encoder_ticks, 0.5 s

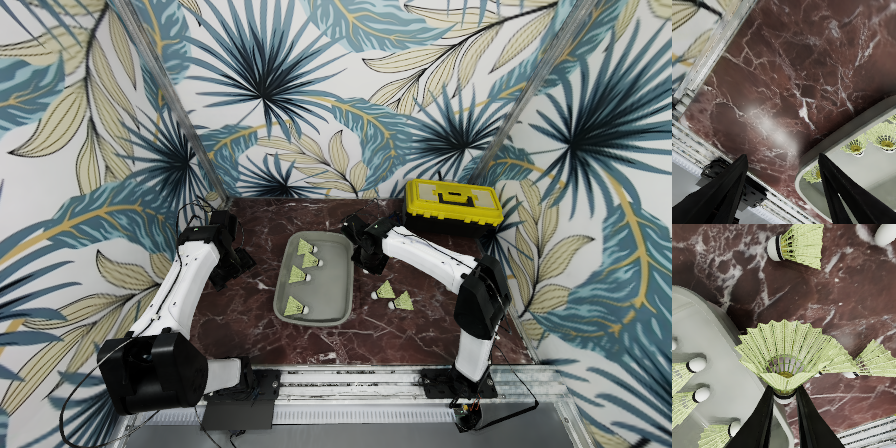R joints 42 112 94 -67 11 72, 316 -63 113, 18 -7 -98, -52 -86 -4, 24. L joints 5 81 70 -72 -6 -39, 261 344 159, 12 11 -99, 70 -72 0, 74. Camera -43 58 798, 62 -2 -78, -1 -100 2
2520,3325,3122,1291,2171,2866,24,2102,2969,2850,1232,1985,1604,74

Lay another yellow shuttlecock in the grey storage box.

2570,3370,3201,1261,2122,2588,12,2102,2969,2850,1232,1985,1604,74
